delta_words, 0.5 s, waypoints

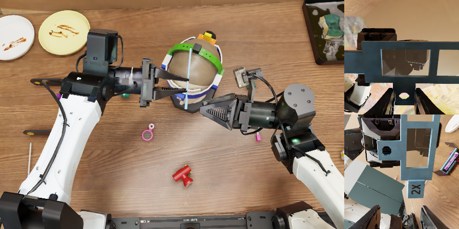R 59 608 225, -99 2 14, 9 84 53, 38. L 6 571 265, 99 16 -3, 11 -52 85, 20. Camera 888, -3 94 33, 100 3 0

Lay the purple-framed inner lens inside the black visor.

R tipaway 0 open 1 L right 2 up 17 near 13 tipaway 1 cw 2 tipright 2 close 7
